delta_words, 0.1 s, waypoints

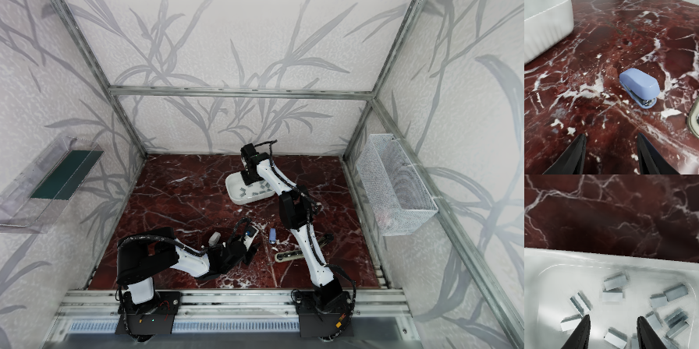R -35 838 645, -16 93 34, 91 0 42, 41. L -14 861 345, 54 51 67, 77 1 -64, 48. Camera 901, 2 78 63, 100 -3 0

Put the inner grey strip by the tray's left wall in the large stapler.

R right 1 down 19 tipnear 1 tipright 1 close 1 L right 0 tipaway 0 open 1
